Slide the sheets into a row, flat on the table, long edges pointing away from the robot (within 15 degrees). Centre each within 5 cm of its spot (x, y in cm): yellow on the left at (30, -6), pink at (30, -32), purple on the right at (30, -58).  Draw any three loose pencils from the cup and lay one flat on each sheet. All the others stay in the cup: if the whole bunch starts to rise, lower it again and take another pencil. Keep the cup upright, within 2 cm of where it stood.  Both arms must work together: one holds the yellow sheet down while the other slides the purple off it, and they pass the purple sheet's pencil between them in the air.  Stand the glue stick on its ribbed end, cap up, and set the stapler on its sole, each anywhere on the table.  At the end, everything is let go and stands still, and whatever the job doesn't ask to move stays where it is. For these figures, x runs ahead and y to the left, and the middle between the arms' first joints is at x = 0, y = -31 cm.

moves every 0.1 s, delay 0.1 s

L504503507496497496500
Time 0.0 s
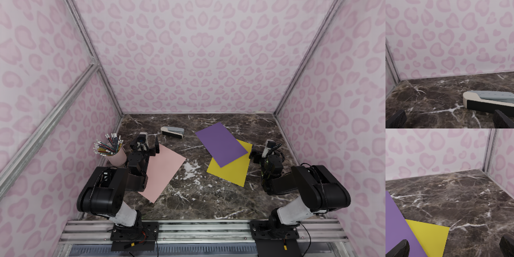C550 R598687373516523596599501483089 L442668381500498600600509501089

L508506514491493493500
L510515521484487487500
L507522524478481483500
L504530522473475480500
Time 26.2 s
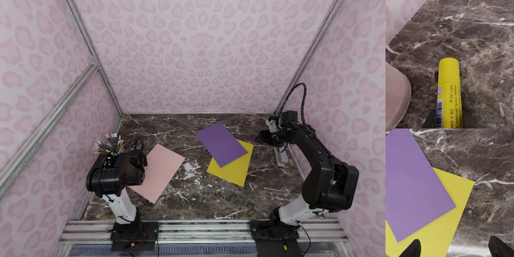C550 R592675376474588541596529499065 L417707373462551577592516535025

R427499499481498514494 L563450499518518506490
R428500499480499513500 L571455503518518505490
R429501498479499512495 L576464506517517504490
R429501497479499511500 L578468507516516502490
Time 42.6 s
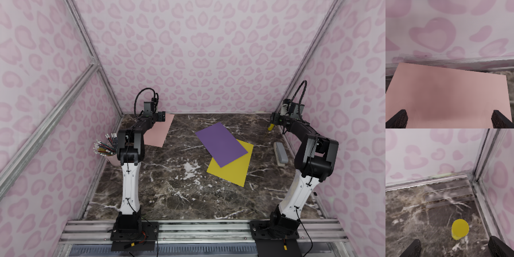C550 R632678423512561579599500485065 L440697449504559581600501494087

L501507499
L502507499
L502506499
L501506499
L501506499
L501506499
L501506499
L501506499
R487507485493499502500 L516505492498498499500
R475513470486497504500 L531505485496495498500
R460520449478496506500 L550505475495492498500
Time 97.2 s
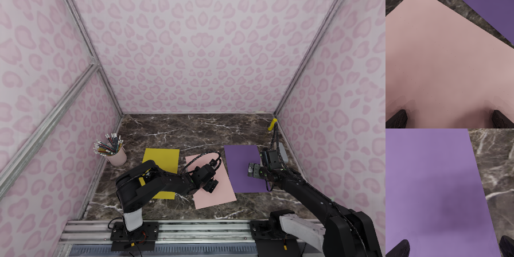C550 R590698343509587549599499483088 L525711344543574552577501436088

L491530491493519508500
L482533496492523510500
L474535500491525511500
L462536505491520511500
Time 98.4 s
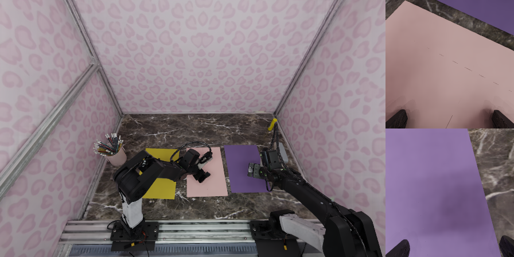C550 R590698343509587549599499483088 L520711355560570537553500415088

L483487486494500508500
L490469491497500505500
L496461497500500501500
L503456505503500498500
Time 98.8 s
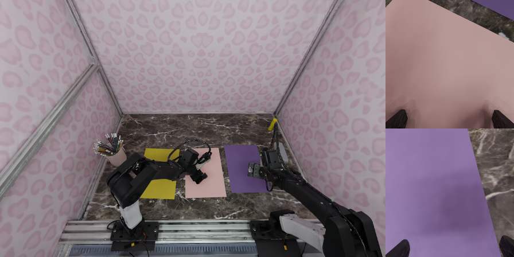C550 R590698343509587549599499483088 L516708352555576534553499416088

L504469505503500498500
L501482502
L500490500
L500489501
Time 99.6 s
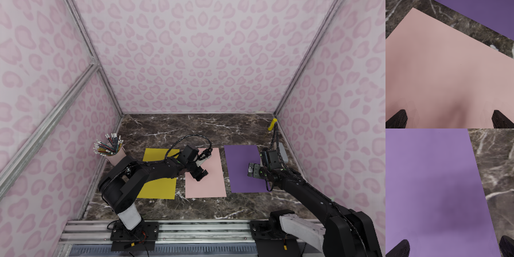C550 R590698343509587549599499483088 L516701353556575535554500416088

L502493502
L501498501
hold
hold
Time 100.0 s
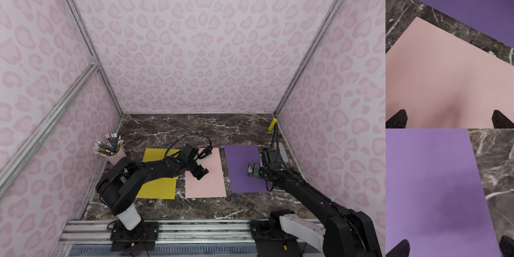C550 R590698343509587549599499483088 L517698354557574536554500416088

L482492499499498502500
L464483499498496504500
L443474499498496505485
L431474496496497505485
L427480494494498505479
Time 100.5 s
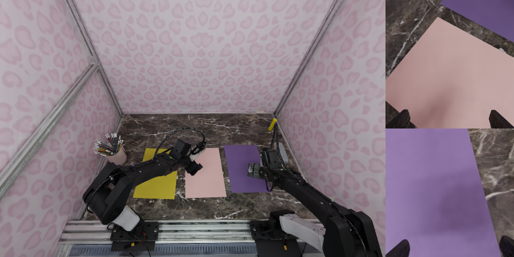C550 R590698343509587549599499483088 L505689357553573542559504419078

L428486492492499505486
L432486492492500504480
L436480496493501502487
L438475499495500500482
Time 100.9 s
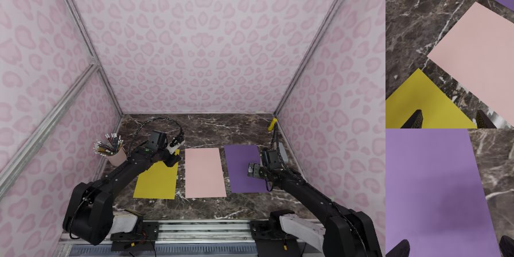C550 R590698343509587549599499483088 L479680360546576546566505425052

L439474500495500500488
L439477499495500499482
L439479500494499499487
L438485502493498498484
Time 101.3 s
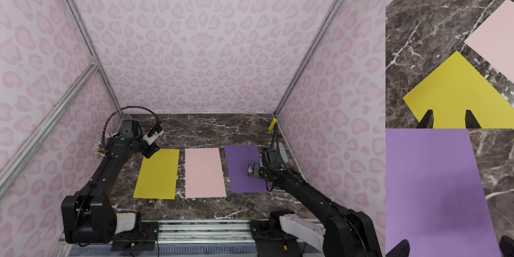C550 R590698343509587549599499483088 L454668365539577551573508432029

L438490504492497497490
L437493506492496496494
L436494509492494495500
L434498514493491495500
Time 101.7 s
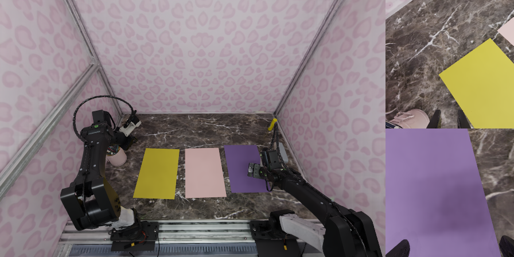C550 R590698343509587549599499483088 L428661370531579553580508441017

L433502517494488495500
L449512517493489494500
L463519517493490493500
L485521510493494493500
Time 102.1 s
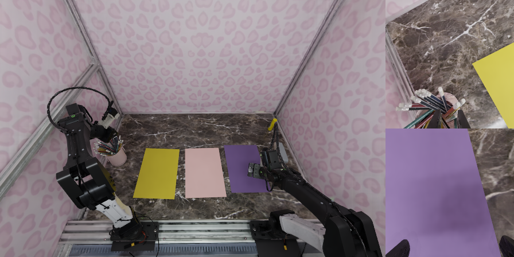C550 R590698343509587549599499483088 L405659376523580555588507453016

L496519504494496493500
L501513500495497495500
L502510500496497495500
L502510500496498495500
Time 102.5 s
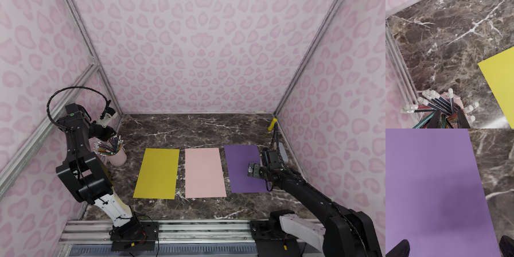C550 R590698343509587549599499483088 L402661378523581554589504455016

L502510500496498495500
L502510500497498496500
L502510500497499496500
L502507499498499497500
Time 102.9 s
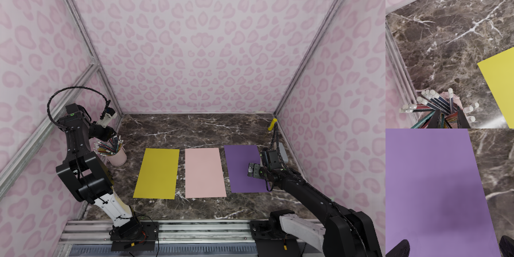C550 R590698343509587549599499483088 L402662378524581553590502456016

L502506499498500497500
L503504499
L503502499
L502501500
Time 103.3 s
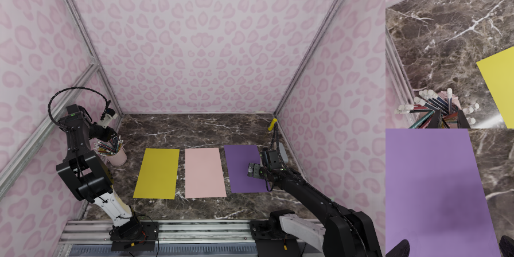C550 R590698343509587549599499483088 L402664378525582551590500457016

L502500500
hold
hold
hold
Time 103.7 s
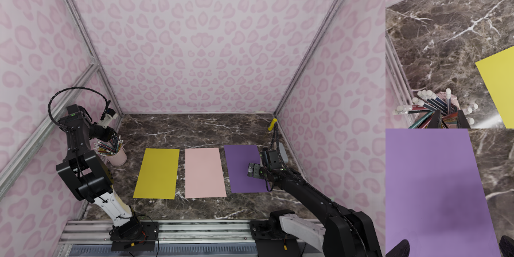C550 R590698343509587549599499483088 L402664378526582551590499457016

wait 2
L501508505
L503513510
L503516512501500501500
L503515514
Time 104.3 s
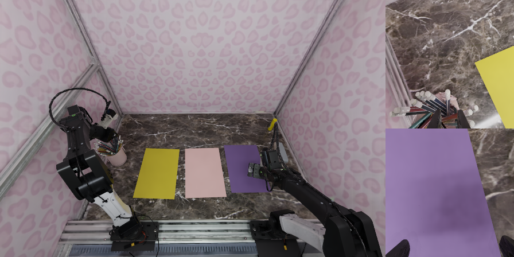C550 R590698343509587549599499483088 L402666379526582551590497457016

L502511515503500502500
L501507515503500503500
L499505512503500503500
L500506510502500502500
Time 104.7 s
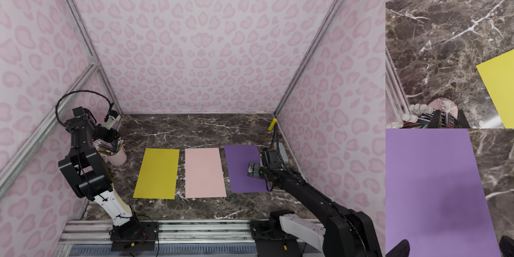C550 R590698343509587549599499483088 L404670381527582551590497457016

L501507509
L502508509
L503509508
L502505507
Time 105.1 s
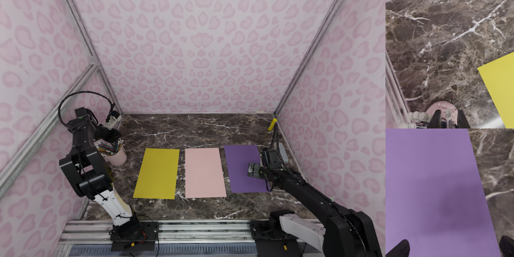C550 R590698343509587549599499483088 L404672382527581551590497457016

L500503506
L499501506
L499501505
L500501505
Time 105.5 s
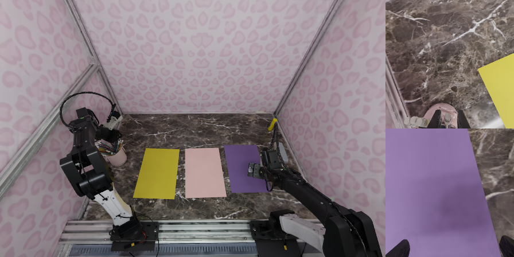C550 R590698343509587549599499483088 L404673383527581552590497457016

L500501504
L500501504
L499502502
L498501501
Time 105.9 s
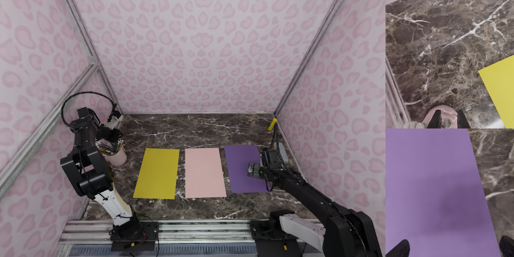C550 R590698343509587549599499483088 L405673384527581552590498456016

L498501500
hold
hold
hold
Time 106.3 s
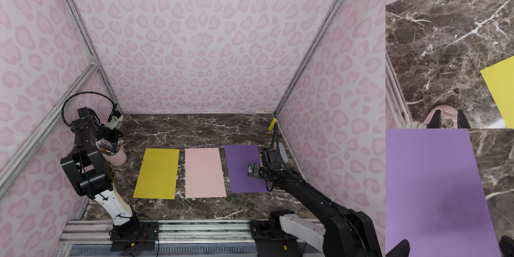C550 R590698343509587549599499483088 L404673384526581552590500457016

hold
L500500500500500500484
L500500500500500500484
L500500500500500500495
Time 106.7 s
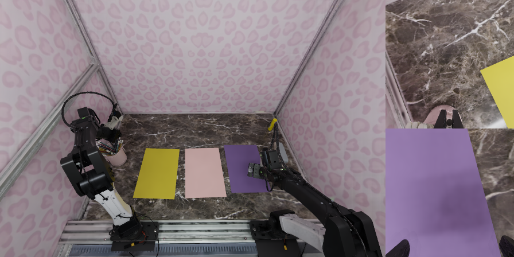C550 R590698343509587549599499483088 L404673384525581552590500457006

L500500500500500500495
L500500500500500500495
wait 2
L502493503
L504487507
L506481511
L507476513
L505481508
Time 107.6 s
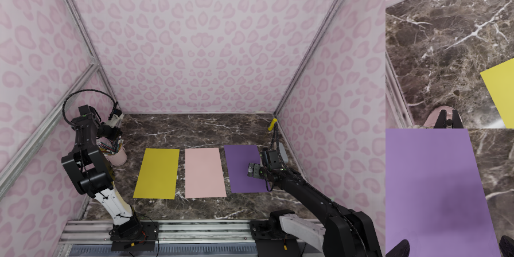C550 R590698343509587549599499483088 L405671387525582552590500457006

L503487503
L501494499
L501495499
L500495499
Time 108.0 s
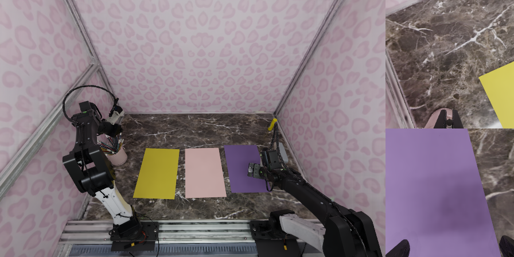C550 R590698343509587549599499483088 L406668388525581552590500457006

L500494499
L500495499
L500496500
L500497500
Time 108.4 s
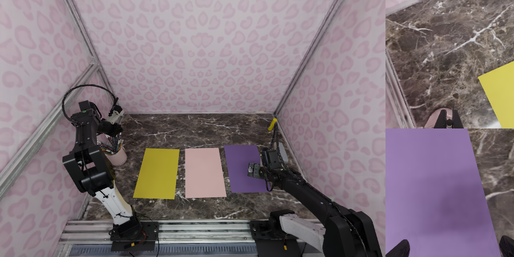C550 R590698343509587549599499483088 L406667388526581552590499457006

hold
hold
hold
hold
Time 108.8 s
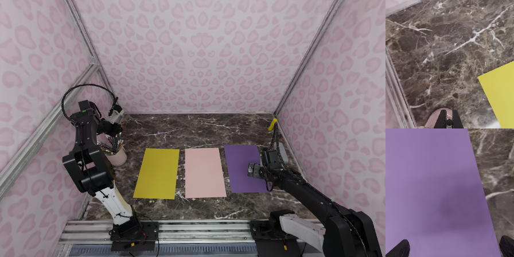C550 R590698343509587549599499483088 L406667388526581552590499457006

L503493502498500499495
L506487503496499498495
L508481507496499498495
L510481507496499498495
L510482507496499498495
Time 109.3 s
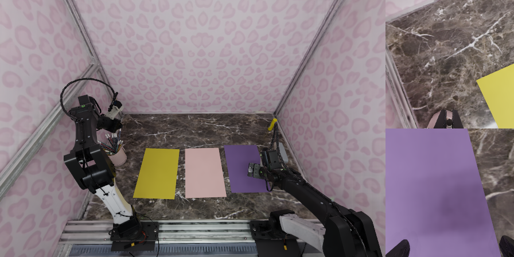C550 R590698343509587549599499483088 L407661391526581552590499457006

L509483509496499498495
L508480512499499500495
L507477515501499501495
L510473511504498502495
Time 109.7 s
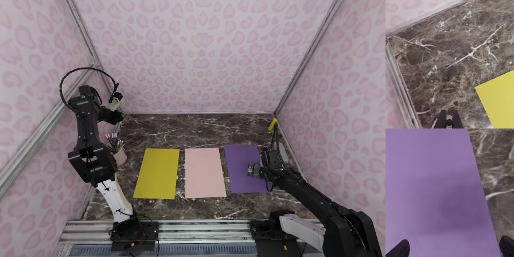C550 R590698343509587549599499483088 L409653396525581553590500457006

L512469508506498502495
L514467505508497502495
L514460505510496502495
L512453509513492501495
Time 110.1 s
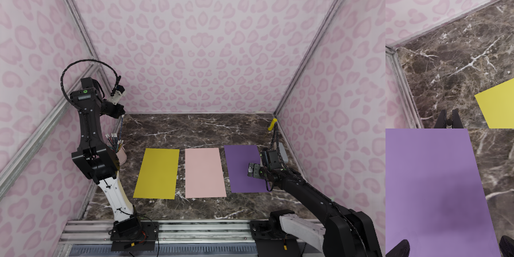C550 R590698343509587549599499483088 L413645400523579557591504458006

L511444514517489499495
L511455516515483493495
L511468516513479488495
L516497506505475483495
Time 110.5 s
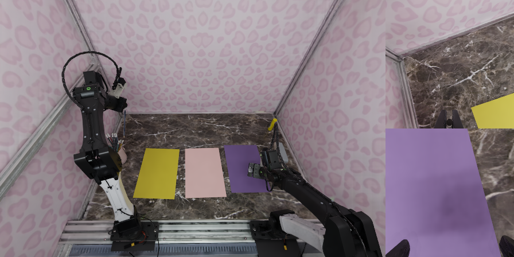C550 R590698343509587549599499483088 L418636404519573566595504468006

L521520498499474479495
L525537486493473478495
L525541480491473479495
L523543473488473481495
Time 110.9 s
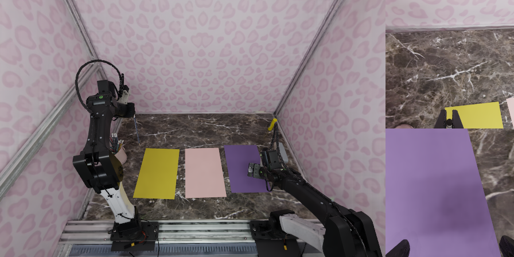C550 R590698343509587549599499483088 L426649399519577561598482492006

L522543468486474483495
L518545464483475485495
L516548461480477487495
L512551460476478490495
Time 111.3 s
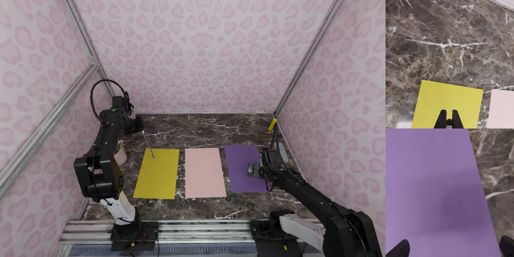C550 R590698343509587549599499483088 L435667387520586547592467520006

L509554459472480491495
L505556460468482494495
L502563460464483496495
L501564464462486498495
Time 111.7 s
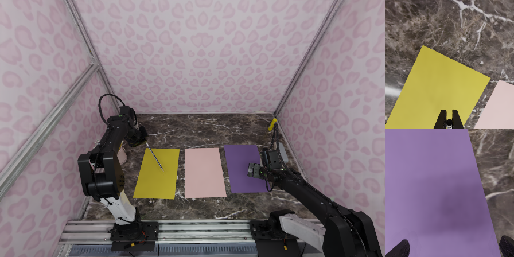C550 R590698343509587549599499483088 L438683376522594527583467545006

L499557466463488500495
L498543474467491501495
L497531482472492503495
L498524490478495503495
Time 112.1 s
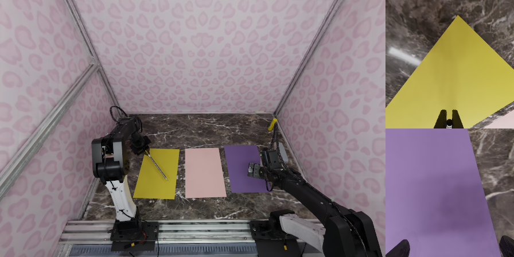C550 R590698343509587549599499483088 L438702370523597493576487564006

L499522493481497503495
L499518492486498502495
L499513489490499502495
L499509485492499502495
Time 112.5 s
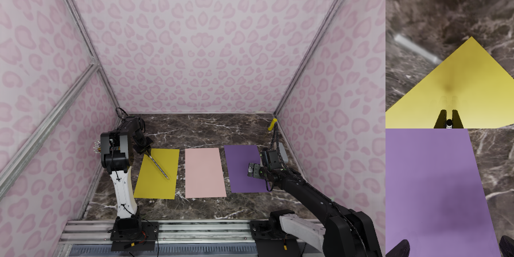C550 R590698343509587549599499483088 L438708371522596483574494567006

L499508485493500502495
L499508485493500501495
L500508485493500501495
L500507485493500501519
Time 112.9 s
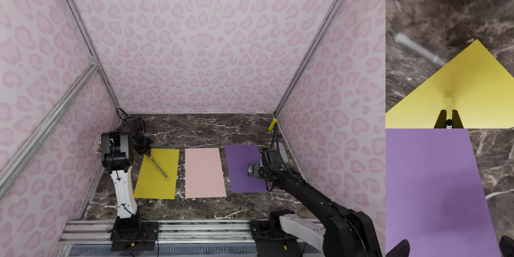C550 R590698343509587549599499483088 L438709371522596483574495567006

L500507485493500501519
L500507486494500501515
L500507486494500501500
L500506487494500501500
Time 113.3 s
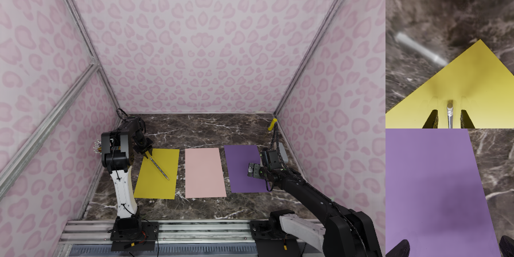C550 R590698343509587549599499483088 L438710370522596482574496568023

L500504491496500501500
L500501494
L500499496
L500498499
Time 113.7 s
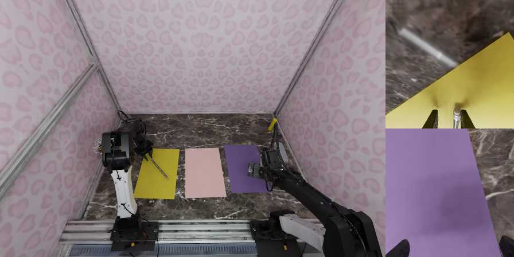C550 R590698343509587549599499483088 L438711367521595477574500568023

L500498500
L500498501
L500498501
L500498501
L500498501
L500498501
L500498501
L500498501
L500498501
L500498501
L499486501500501500500
L499473501
L497469501503508503500
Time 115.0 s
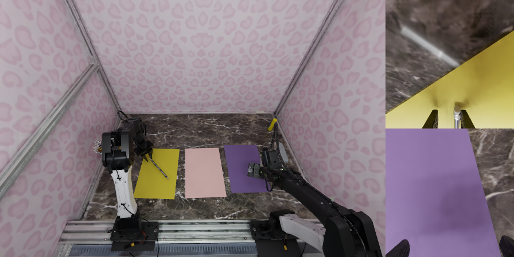C550 R590698343509587549599499483088 L438711366521595476574501568023

L496470503506515505500
L494473499507525508500
L492476498508532510500
L487474494508539513500
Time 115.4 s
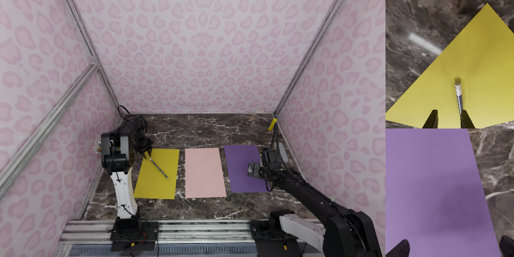C550 R590698343509587549599499483088 L438703366513596477582503557023

L482472490508544515500
L478468486506546516500
L475466486505547516500
L472464487504547517500
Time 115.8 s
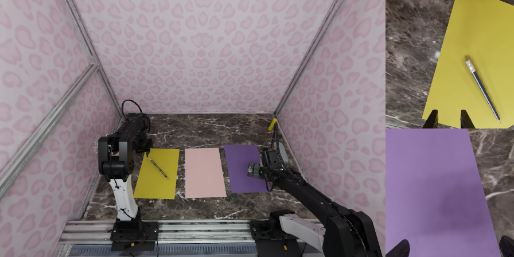C550 R590698343509587549599499483088 L434695362493598482597511521023

L469463486502547517500
L466462488501546518500
L463461490500546518500
L460461493499545519495
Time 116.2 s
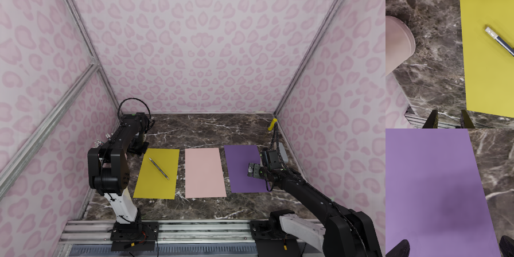C550 R590698343509587549599499483088 L427683356473596492594525479023

L458461496498544520495
L454462499497541522500
L453463501497540523500
L454466504496538524500
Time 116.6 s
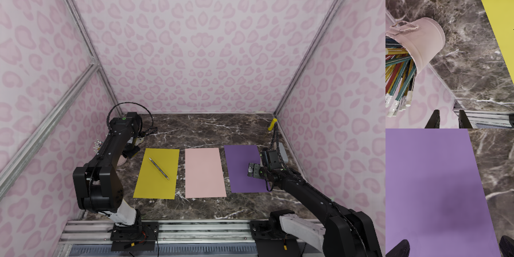C550 R590698343509587549599499483088 L416671351456590505573538443019

L455468506496536524500
L459473509496532524500
L462478510496529523500
L468484512497525522500
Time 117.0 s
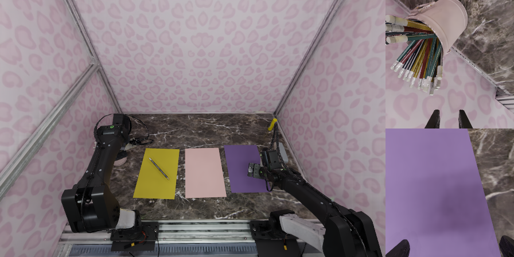C550 R590698343509587549599499483088 L404664348443581516542545421019

L471488514498522520500
L477493512498517517500
L480497510499512514500
L486496510501508510500
